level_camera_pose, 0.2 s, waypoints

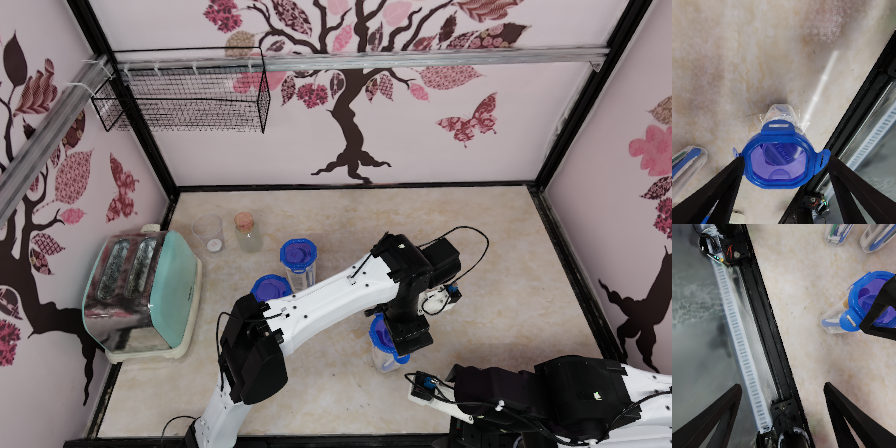R 159 694 162, -47 87 14, 29 1 96, 83. L 109 718 326, 9 100 2, 32 -1 -95, 86. Camera 882, -2 77 64, 100 2 0
R540673290453587514529501596083 L527680331509600502532499405086

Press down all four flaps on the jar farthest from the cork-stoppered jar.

R540673290453587514529501596082 L527681332509600503532500405085
